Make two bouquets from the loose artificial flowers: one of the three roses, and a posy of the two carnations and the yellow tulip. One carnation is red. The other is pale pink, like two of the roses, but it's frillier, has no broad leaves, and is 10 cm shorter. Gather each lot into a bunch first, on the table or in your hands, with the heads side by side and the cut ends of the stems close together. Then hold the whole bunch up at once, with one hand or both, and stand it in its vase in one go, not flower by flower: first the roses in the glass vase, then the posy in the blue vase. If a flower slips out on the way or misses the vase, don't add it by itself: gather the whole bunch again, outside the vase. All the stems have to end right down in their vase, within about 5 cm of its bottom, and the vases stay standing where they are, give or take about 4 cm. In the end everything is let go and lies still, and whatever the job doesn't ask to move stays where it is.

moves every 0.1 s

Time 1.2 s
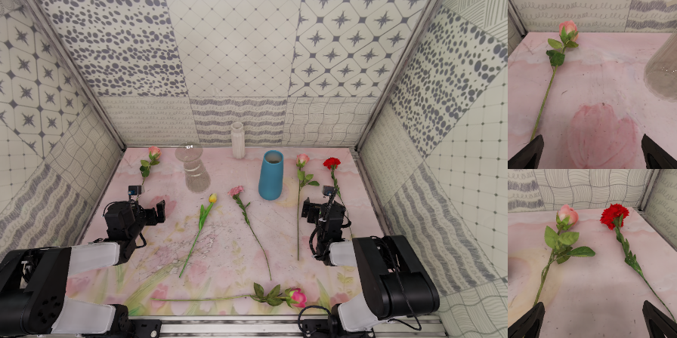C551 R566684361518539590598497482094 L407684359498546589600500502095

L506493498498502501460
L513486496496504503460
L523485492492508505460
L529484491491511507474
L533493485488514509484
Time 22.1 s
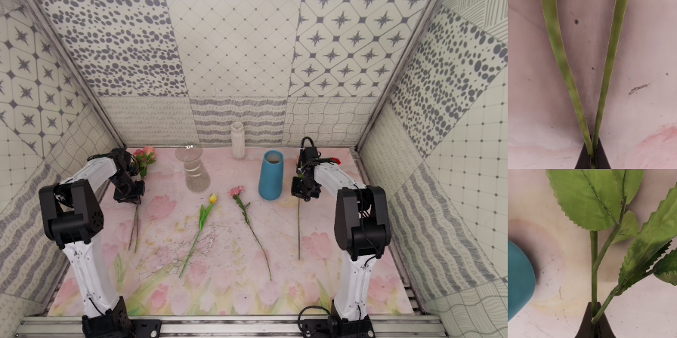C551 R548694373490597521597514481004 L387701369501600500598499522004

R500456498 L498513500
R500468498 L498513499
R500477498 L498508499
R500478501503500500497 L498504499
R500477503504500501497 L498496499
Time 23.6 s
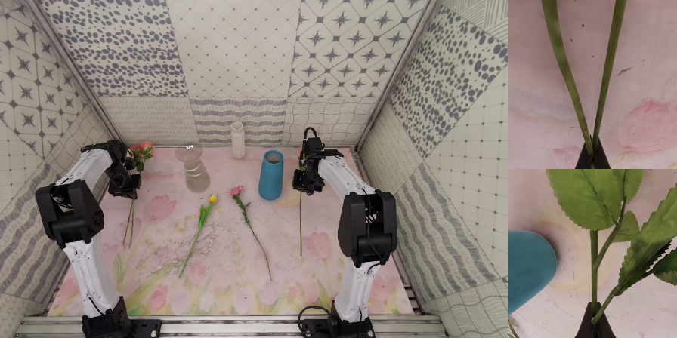C551 R548684373489597523597515481004 L387691369501600497598499522004

R500503500 L498477500
R500503500 L498478500
R500503500 L498479500
R500503500 L498482501
R500503500 L499485500
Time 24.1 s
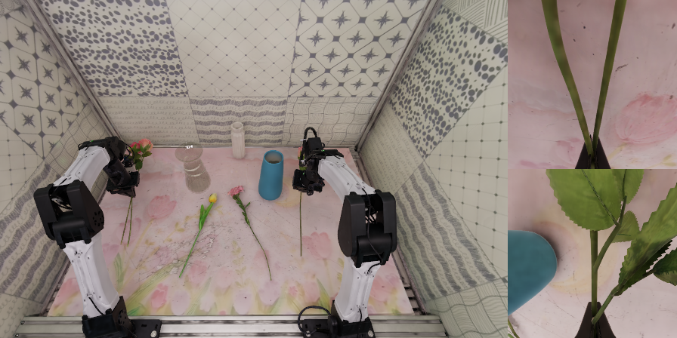C551 R548684373489597523597515481004 L387688369501600497598499522004

R500503500 L499487500
R500503500 L498487501
R500503500 L498487502
R500503500 L498487502
R500503500 L498489501
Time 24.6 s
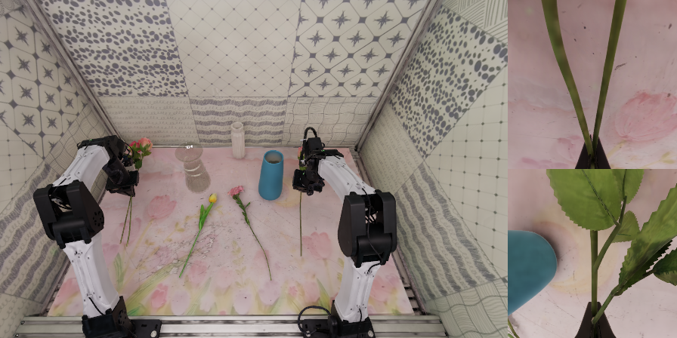C551 R548684373489597523597515481004 L387687370501600497598499522004

R500503500 L499492500
R500503500 L499493500
R500502500 L499493500
R500502500 L499494501
R500502500 L500495501
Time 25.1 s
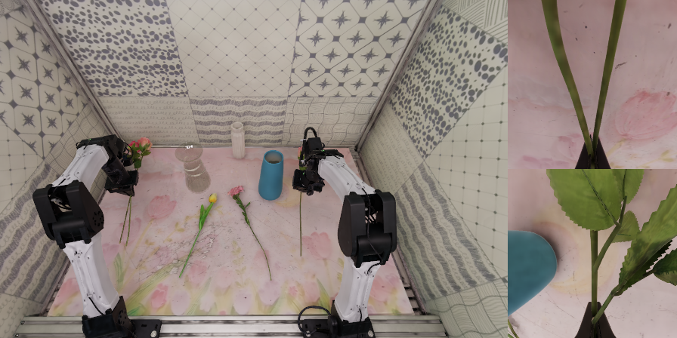C551 R548684373489597523597515481004 L386686369501600497598499522004

R500502500 L500495501
L500496501
L500497501
hold
hold
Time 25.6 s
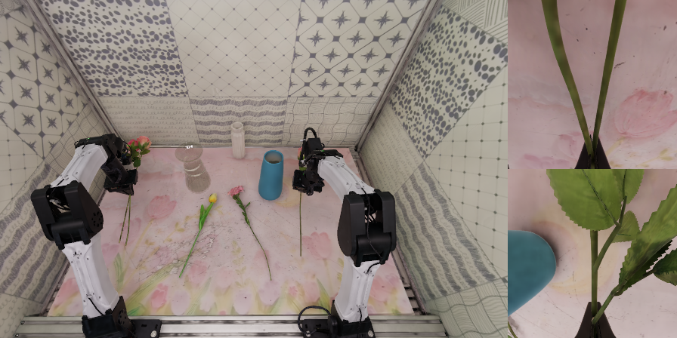C551 R548684373489597523597515481004 L386685369501600498598499522004

hold
R500487502501500500497 L501488502
R499475503503499500497 L502474504502501500497
R497457507507498501497 L508460506506503498497
R495444509510498501497 L514456504509506495497
R491431509515496502497 L522455502512509493497
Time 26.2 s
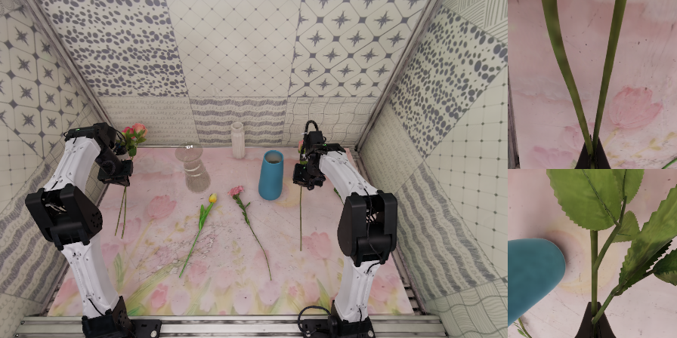C551 R548676376489595527597516482004 L387672372501600507598497520004

R487419509520494503497 L528451505517512492497
R482412507524492504497 L531452509520514491497
R486430504519494503497 L524471509514511493497
R485433505520493504497 L527479511514512493497
R481434506522492504497 L529483513515513493497
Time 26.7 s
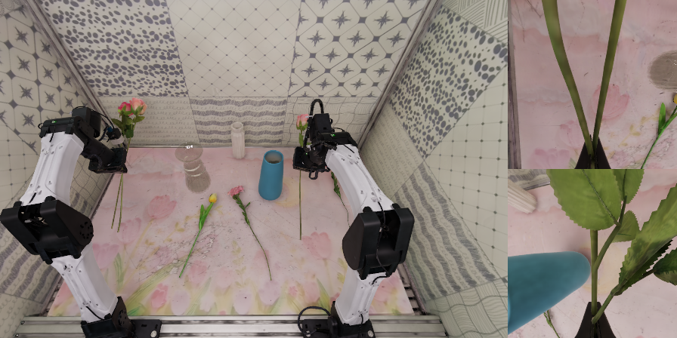C551 R543655379484588545597523492004 L393653373509596527599488507004

R476427508526491504497 L533476515519515492497
R468416509530489505497 L535464517523516492497
R476428507526491504497 L527471516519512494497
R475427507526491505497 L528471516519513494497
R470430506526491505497 L530472516519514493497
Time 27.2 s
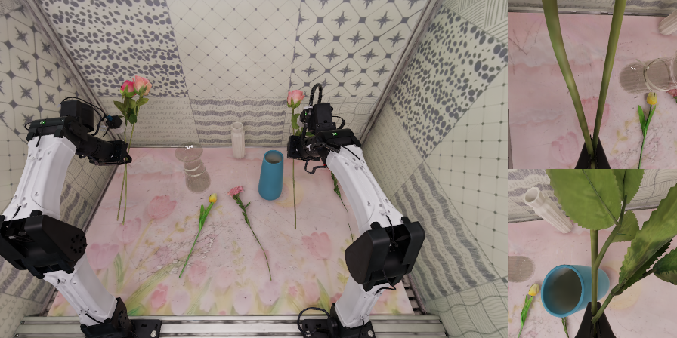C551 R534637382475575562596527507004 L402640374520587545598483490004

R460424506528489506497 L535468516521516493497
R468434503524490505497 L529474514517513494497
R465430502526490506497 L530468513519513494497
R462427502527490507497 L531465513520514494497
R453421502530489508497 L535459513523516493497
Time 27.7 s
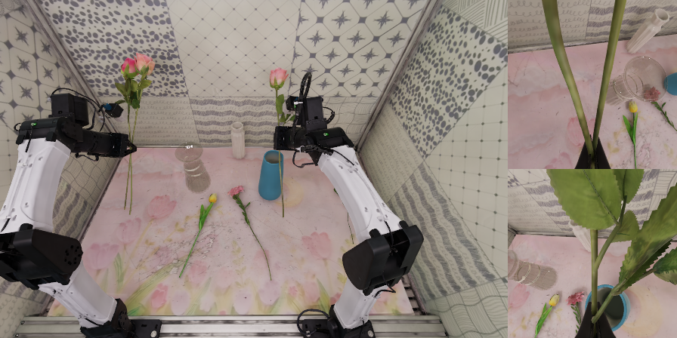C551 R519624385463559572593529524004 L410628376531575559595482473004

R463431500526490507497 L529469512518513494497
R463431500526490507497 L530466511520514494497
R462431500527491508497 L531464511521515494497
R454424500530490510497 L535457510523517494497
R462437499524492508497 L529465509519514495497
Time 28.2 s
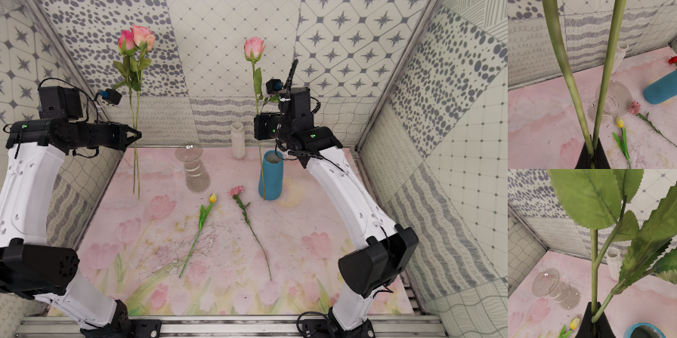C551 R502606385449537578586527543004 L419614376543559568589484457004

R463441500524493508497 L529462508520514495497
R463444502524493509497 L530458508522515495497
R456442501527492510497 L534452508525518494497
R450438498529491511497 L536447507528519494497
R451435494530491512497 L536447507529520494497
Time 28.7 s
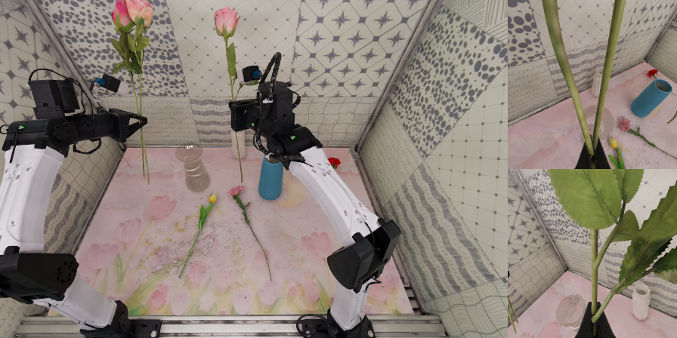C551 R484593385438514577578523558004 L428601377557541572581490442004

R454434492531492513497 L536447507529521494497
R458438490530493514497 L536453507527521495497
R461443489529493514497 L535459508525521495497
R471452489524495512497 L530470510521518496497
R474459489522496511497 L529483514518517497497
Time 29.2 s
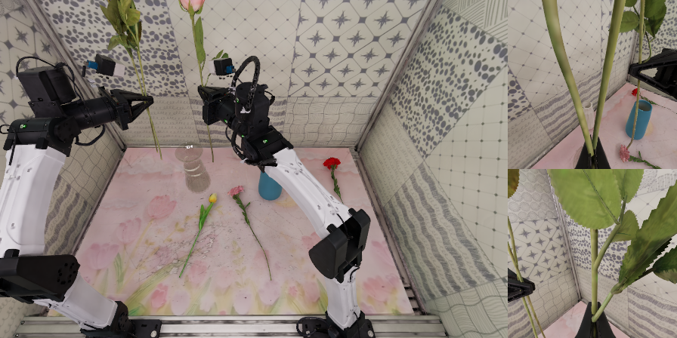C551 R467581384430487570569515571004 L437584376572518567567505426004

R476464489520496510497 L527494518514515497497
R477466488520496510497 L526499519512515497497
R482471489517497509497 L522502517510512498497
R487478492513498507497 L520506516508510498497
R492481494511499506497 L519509515506508498497
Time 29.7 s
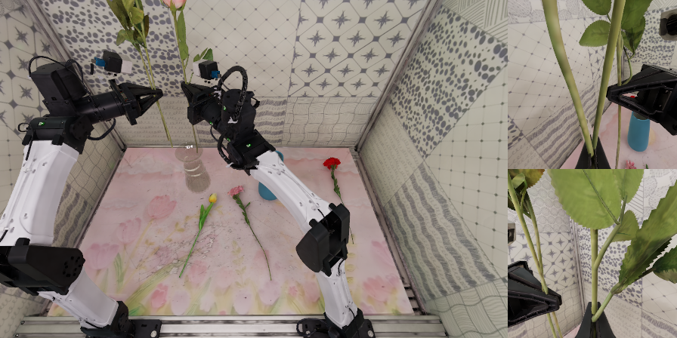C551 R457579383428473565565509576004 L444581378580508560558514420004

R494482494510500505497 L518513516504507498497
R494484494509500505497 L516519517502506498497
R494486494508499504497 L515521518500505498497
R494487495507499504497 L514522518500505498497
R495488495507500504497 L515521518500505499497
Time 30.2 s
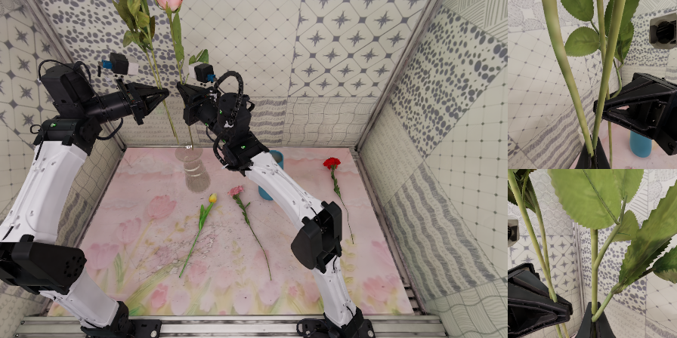C551 R455579384429469563564507577004 L447582379582505557556518419004

R495487495507500504497 L514521517499505499497
R497486494506500504497 L512520516499504499497
R499485493505500503497 L509518515499503499497
R501484493505500503497 L508517514499503499497
R502483493505500503497 L508517513498503499497
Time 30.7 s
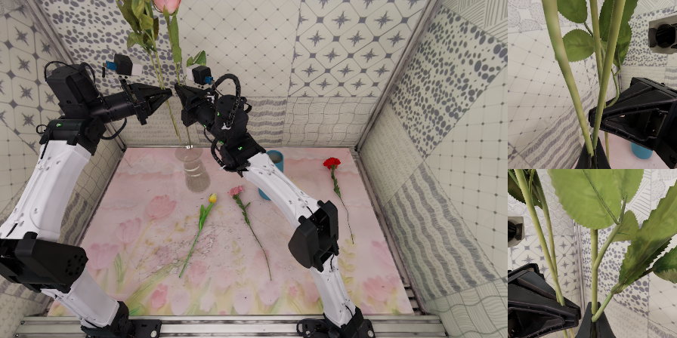C551 R453580384428468562563507577004 L449583380583504556555519418004

R502483493505500503497 L508518513498503499497
R502484494505500503497 L507517512497503499497
R501486494504500503497 L504512508498502499497
R500492496503500502497 L501503503
R499495496
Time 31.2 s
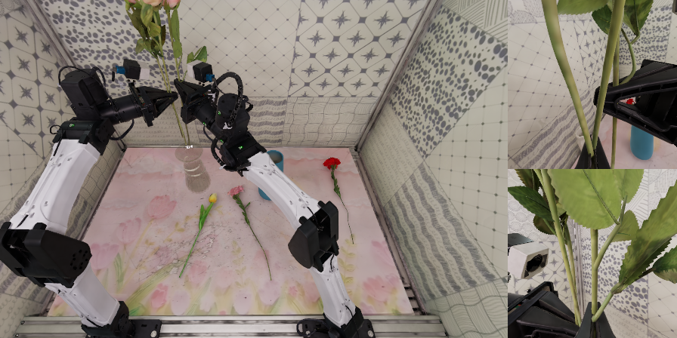C551 R454576383430464561564506577004 L450587383584504554552517417004

R499497497
hold
hold
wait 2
R498504501 L499504501498499499497
R497507502 L499507503497499498497
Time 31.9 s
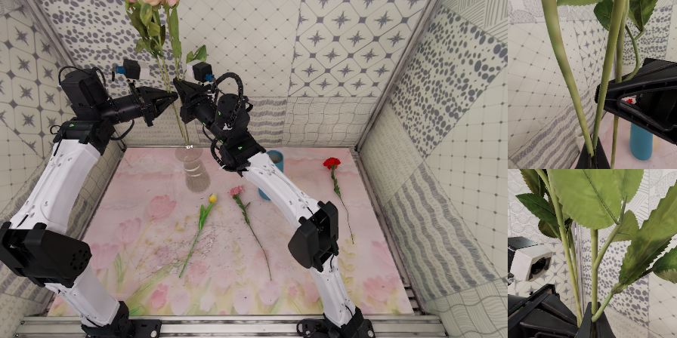C551 R454575383430463561564505577004 L450588384584505554552516416004

R496511504 L497509504496499496497
R495515507 L496506503496499495497
R494517507 L495505502496499495497
R494517506 L495503501496499495497
R493520506498499500497 L494506502496499495497
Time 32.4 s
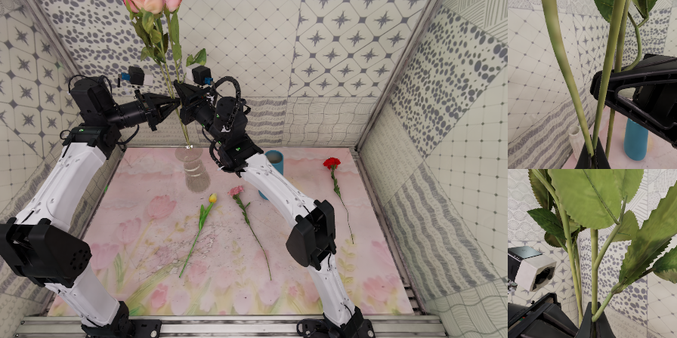C551 R453579385431463562565505576004 L451593385586504552551510415004

R493525508497499499497 L492510503496498495497
R491530509496499498497 L491516505495498495497
R491532510496498498497 L490518505495498495497
R491536511495498497497 L489521506495498495497
R490541512494498497497 L489526507494498495497
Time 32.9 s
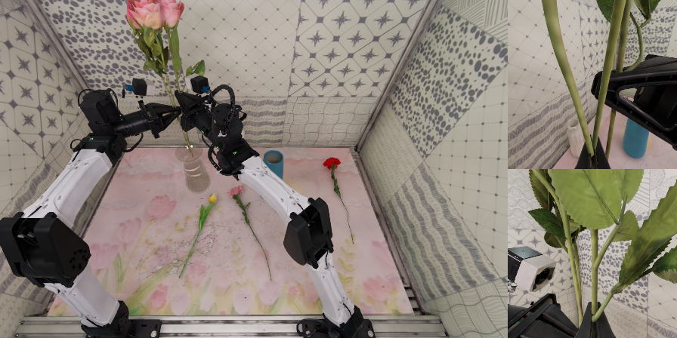C551 R450588388430468564565507575004 L449603388585503553553503415004

R489546514493499496497 L488531509493499494497
R489550516493499496497 L488535510493500494497
R491546515493499496497 L490532510493500494497
R491549516493499496497 L491535510493501494497
R492549516493499496497 L491536510493500494497
